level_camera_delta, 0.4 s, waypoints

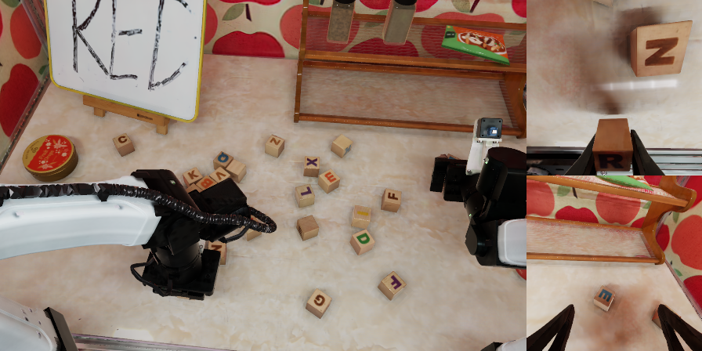R 379 624 483, 24 39 89, 97 -16 -20, 95. L -117 671 259, -4 100 -2, 99 4 -14, 29. Camera 712, 1 81 59, 100 -1 0

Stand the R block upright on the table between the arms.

R500500500 L507515504503491496482
